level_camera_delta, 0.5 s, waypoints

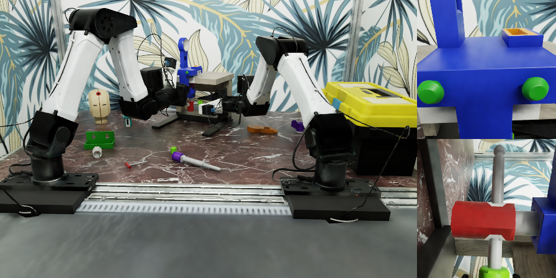R -24 269 1187, -89 6 45, -6 -100 2, 30. L -83 207 1120, 44 -6 90, 90 0 -44, 26. Camera 354, 0 32 95, 100 0 0

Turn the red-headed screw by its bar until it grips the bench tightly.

R500498500501500500479 L499503500499499501474
